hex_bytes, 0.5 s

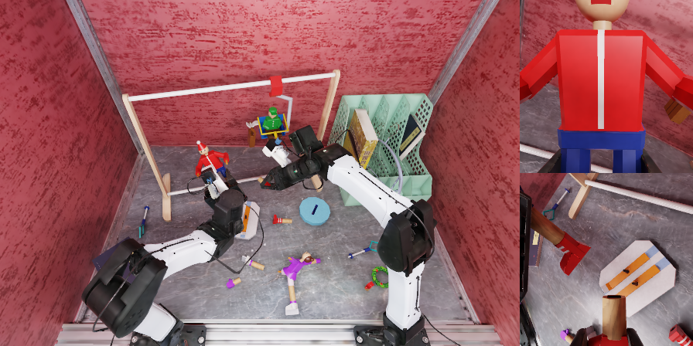R 35 672 506, -71 70 11, 59 49 64, 25. L -108 653 518, -26 7 96, 90 -36 26, 50. Camera 890, 1 77 63, 100 -2 0

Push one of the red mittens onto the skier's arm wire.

88E5686F98AB92AC6BFFF800800800800800800E86
